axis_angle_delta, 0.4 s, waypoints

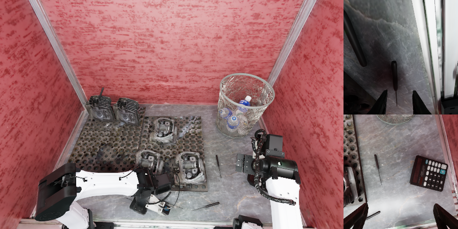R 214 -345 204, 47 -9 -88, -18 -98 1, 90. L 101 93 42, 1 13 -99, -94 33 4, 32. Camera -134 -41 882, 67 2 -74, 3 -100 0

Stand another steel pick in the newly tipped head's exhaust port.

right position: 0.0 0.0 0.0; gripper: 9.0
left position: 0.4 -1.1 -2.6; rotation: -0.87 -0.36 0.35 2.7; gripper: 3.2
